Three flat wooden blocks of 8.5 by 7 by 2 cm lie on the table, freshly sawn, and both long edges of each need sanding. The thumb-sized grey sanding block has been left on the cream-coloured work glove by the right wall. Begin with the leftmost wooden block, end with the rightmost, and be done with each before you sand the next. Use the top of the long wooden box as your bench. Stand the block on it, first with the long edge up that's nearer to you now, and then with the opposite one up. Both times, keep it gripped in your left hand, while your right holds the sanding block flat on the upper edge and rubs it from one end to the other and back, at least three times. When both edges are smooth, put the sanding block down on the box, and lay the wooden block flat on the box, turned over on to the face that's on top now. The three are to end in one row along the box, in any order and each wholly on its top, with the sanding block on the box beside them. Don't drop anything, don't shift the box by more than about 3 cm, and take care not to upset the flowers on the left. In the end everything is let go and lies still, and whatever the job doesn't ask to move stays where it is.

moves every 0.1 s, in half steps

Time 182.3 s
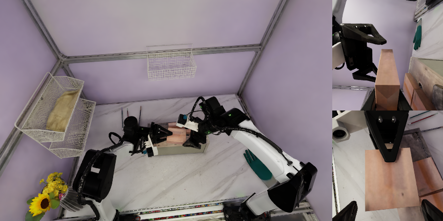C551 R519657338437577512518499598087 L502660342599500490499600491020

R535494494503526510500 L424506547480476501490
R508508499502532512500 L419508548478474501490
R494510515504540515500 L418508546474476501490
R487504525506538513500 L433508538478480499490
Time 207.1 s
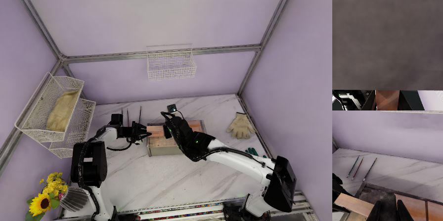C551 R498651359468542585594499535022 L477675356600501504496503600020

R464528497497502496490 L501510506503498506490
R468540498495504493490 L503506504503496510490
R464538497495502493490 L503506504500496512490
R468530498495502495490 L503506504500496512490
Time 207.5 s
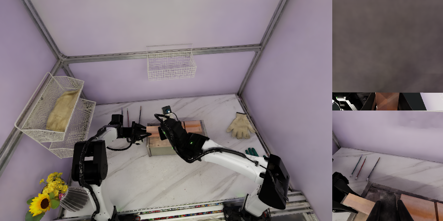C551 R493653358468542585593498536022 L477675356600499504496502600020

R482530502497504496490 L503506506500496512490
R491534505497504496490 L503506504500496512490
R491542505497504496490 L503506504500496512490
R489548505497504496490 L503506504501496510490
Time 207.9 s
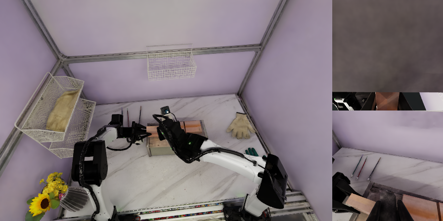C551 R492653358468542585593498536022 L477675356600500504496503600020

R490554503497504496490 L503506504501496510490
R490556503497502496490 L503506504503498508490
R492554501495502495490 L501508506503498506490
R492546503495502495490 L501508506
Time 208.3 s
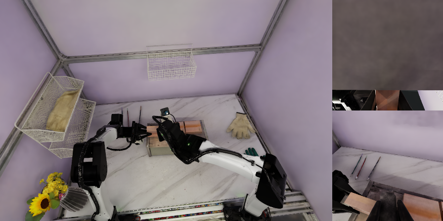C551 R492655358469542585593498535022 L477675356600502505495503600020

R492540503497502496490 L501508506
R492540503497502496490 L501508506
R492540503497502496490 L501508506
R494542503495502495490 L501508506
